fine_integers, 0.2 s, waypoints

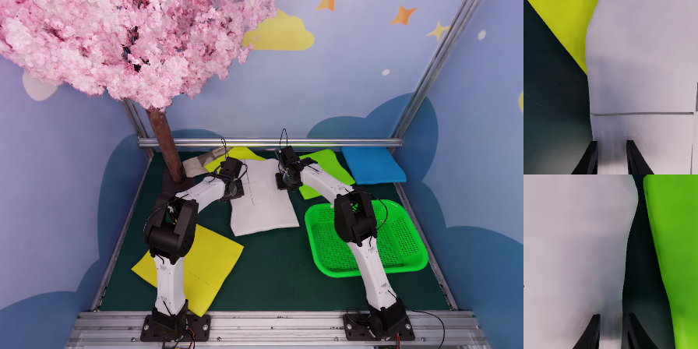R 518 -51 42, 42 13 -90, 19 -98 -5, 27. L 467 167 53, 49 -1 -87, 20 -97 12, 28. Camera -120 54 879, 64 -1 -77, 0 -100 1
51758,-5132,4240,-29633,-2636,-6709,2670,46728,16717,5252,29569,3397,7745,2770

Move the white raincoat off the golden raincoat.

50992,-3622,4131,-29182,-2919,-6236,2826,46457,17204,3995,29828,3482,7693,2770
